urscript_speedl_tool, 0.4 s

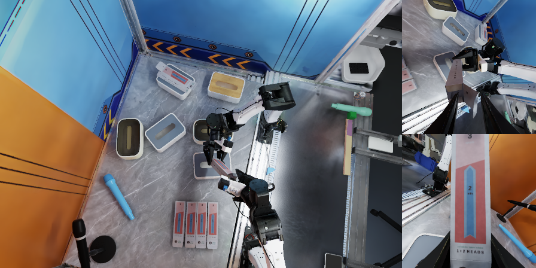R 58 1131 207, -8 8 -99, -87 -48 3, 48. L 131 995 132, -34 65 68, 42 -54 73, 39. Camera 1299, 0 96 29, 100 0 0

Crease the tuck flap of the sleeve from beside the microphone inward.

speedl(in_tool([0.000, 0.000, 0.000, 0.00, 0.00, 0.00]), a=5) # right
rq_move(155) # right
speedl(in_tool([0.001, 0.001, -0.001, -0.02, 0.01, 0.01]), a=5) # left
rq_move(146) # left
